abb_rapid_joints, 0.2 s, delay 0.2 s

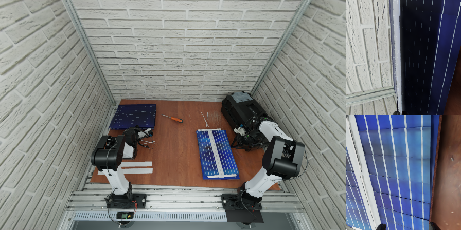R joints -17 99 71 -71 -23 -20, 280 -325 91, -3 42 -91, 0 -91 -42, 40. L joints 1 105 28 59 -2 89, 431 312 79, 95 5 -30, -30 -2 -95, 3. Camera -122 63 878, 64 0 -77, 1 -100 0
T_ROB_R: MoveAbsJ [-17.4,99.5,71.3,-71.2,-23.1,-20.4], vmax, fine, tool0;
T_ROB_R: g_MoveTo 40.3;
T_ROB_L: MoveAbsJ [0.6,104.6,28.1,59.0,-2.5,89.5], vmax, fine, tool0;
T_ROB_L: g_MoveTo 3.4;

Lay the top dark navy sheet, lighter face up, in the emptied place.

T_ROB_R: g_MoveTo 40.4;
T_ROB_L: MoveAbsJ [0.6,101.9,28.2,56.1,-2.5,89.4], vmax, fine, tool0;
T_ROB_L: g_MoveTo 1.4;
